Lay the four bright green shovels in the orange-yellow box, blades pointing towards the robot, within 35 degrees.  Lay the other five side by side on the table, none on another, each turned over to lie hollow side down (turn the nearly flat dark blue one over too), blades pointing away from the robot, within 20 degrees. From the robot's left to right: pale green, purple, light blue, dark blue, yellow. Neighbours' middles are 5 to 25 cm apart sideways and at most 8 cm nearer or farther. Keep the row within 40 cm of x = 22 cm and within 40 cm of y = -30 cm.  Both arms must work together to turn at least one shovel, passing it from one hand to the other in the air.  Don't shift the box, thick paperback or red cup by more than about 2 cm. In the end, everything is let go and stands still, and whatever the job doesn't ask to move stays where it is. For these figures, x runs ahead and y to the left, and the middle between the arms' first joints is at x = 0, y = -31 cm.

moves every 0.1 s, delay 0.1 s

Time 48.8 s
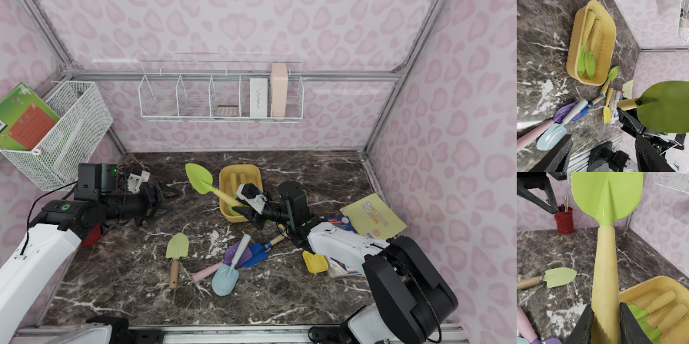C551 R481651346408519534529477593025 L447636339573552544543415530061

R508444512573477509490 L557462514473515451505
R508446515566481507490 L550465512475518460506
R508449517559485506490 L543466511479518468500
R507458512546489504490 L530466508487515478500
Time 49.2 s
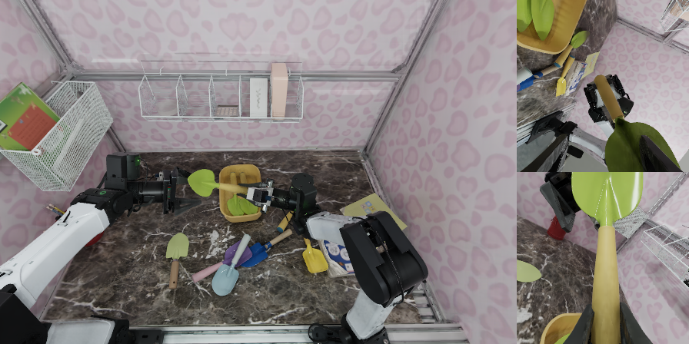C551 R483645354403500525519437575025 L460634345592531525515415551067

R506468507534492503490 L522470505493512485500
R504476500523494502490 L512475500498508490500
R502481497516495501490 L507482498500506494500
R502483497511496501490 L504487497500504496500
